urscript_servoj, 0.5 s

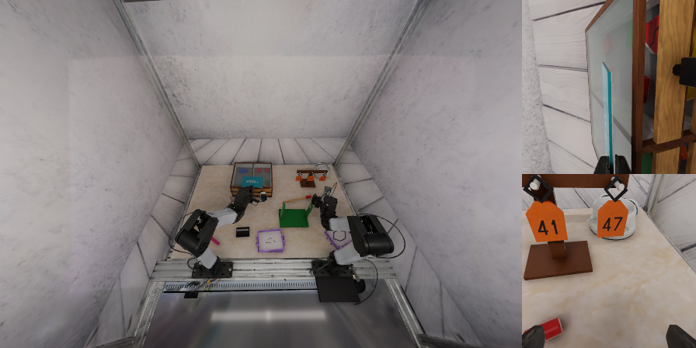R joints 2 89 21 45 17 2, 382 -342 95, 89 -26 -37, -25 -96 8, 88. L joints -29 94 41 34 -12 82, 417 114 150, 91 -26 -33, -33 3 -94, 4. Camera -117 59 902, 65 -1 -76, -1 -100 0
servoj([0.0431, 1.5560, 0.3724, 0.7843, 0.2961, 0.0382]) # right
rq_move(0) # right
servoj([-0.5117, 1.6492, 0.7150, 0.5854, -0.2141, 1.4233]) # left
rq_move(245) # left

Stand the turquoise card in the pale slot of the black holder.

servoj([-0.5142, 1.5915, 0.7299, 0.5231, -0.2166, 1.4227]) # left
rq_move(255) # left
